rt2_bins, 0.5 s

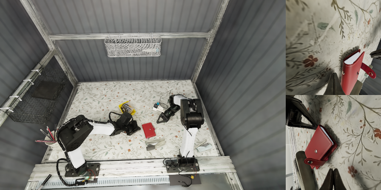R 287 -188 36, -27 68 -68, 68 -37 -64, 0. L 250 -44 11, 21 -67 -71, 21 -68 71, 0. Camera -137 -67 886, 63 -1 -78, -4 -100 -1

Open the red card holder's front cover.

0 131 137 120 126 176 82 255 128 128 128 128 128 128 255
